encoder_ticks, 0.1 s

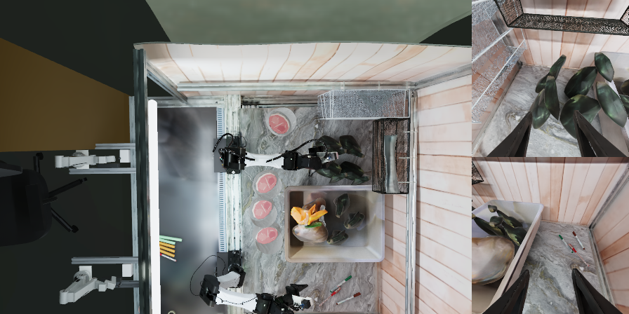R joints -17 58 51 -21 -23 -13, 339 -336 259, 88 16 -44, 17 -99 -1, 60. L joints -5 85 66 -12 -13 -8, 455 304 229, 84 15 -51, 17 -98 -1, 60. Camera 44 358 2020, -1 -3 -100, 100 -2 -1
1860,2713,2628,1805,1781,1903,60,1996,3019,2800,1906,1904,1962,60

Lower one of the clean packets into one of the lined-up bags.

1860,2713,2628,1805,1781,1903,60,2001,3038,2799,1927,1906,1963,60
